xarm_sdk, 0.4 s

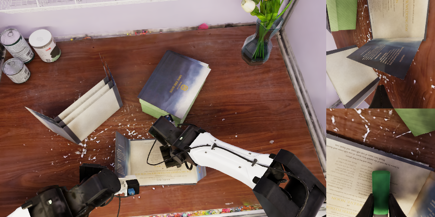R 252 -31 30, 19 8 -98, 34 -94 -1, 23. L 179 177 125, 63 -7 -77, -77 7 -63, 0. Camera 9 -6 874, 43 2 -90, 1 -100 -2
right.set_servo_cartesian([252.2, -30.5, 29.8, -179.5, -12.1, 20.0])
right.set_gripper_position(211)
left.set_servo_cartesian([179.2, 176.8, 124.8, -140.7, -0.3, -95.5])
left.set_gripper_position(0)

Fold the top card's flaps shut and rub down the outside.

right.set_servo_cartesian([251.8, -34.6, 28.9, -180.4, -11.4, 20.8])
right.set_gripper_position(0)
left.set_servo_cartesian([201.5, 117.0, 125.8, -131.6, -7.0, -99.9])
